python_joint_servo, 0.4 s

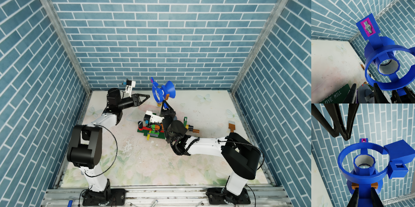R joints 54 102 55 60 45 -94, 376 9 294, 98 14 15, -14 -11 98, 18. L joints -8 102 64 34 58 -47, 443 99 270, 40 -91 -5, -56 -29 78, 27. Camera -126 62 903, 64 -1 -77, -1 -100 1
right.servo_j([0.942, 1.786, 0.962, 1.043, 0.785, -1.642])
right.gripper.move(0.018)
left.servo_j([-0.139, 1.785, 1.110, 0.588, 1.012, -0.813])
left.gripper.move(0.027)

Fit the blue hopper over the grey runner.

right.servo_j([0.942, 1.791, 0.962, 1.043, 0.785, -1.642])
right.gripper.move(0.000)
left.servo_j([-0.150, 1.794, 1.119, 0.588, 0.998, -0.814])
left.gripper.move(0.026)
